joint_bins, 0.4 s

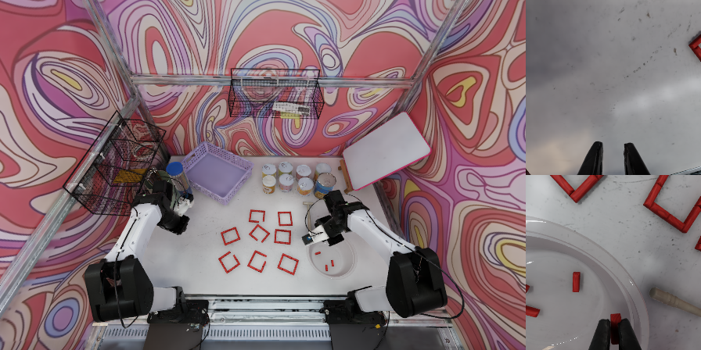R joints 13 83 53 -54 -12 -101, 243 -212 79, 7 22 -97, 91 39 15, 6. L joints 8 80 62 -63 5 29, 261 325 122, 15 -6 -99, -36 -93 0, 18. Camera -101 17 896, 63 0 -78, 0 -100 1

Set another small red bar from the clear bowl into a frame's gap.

156 150 165 119 134 172 0 128 128 128 128 128 128 52
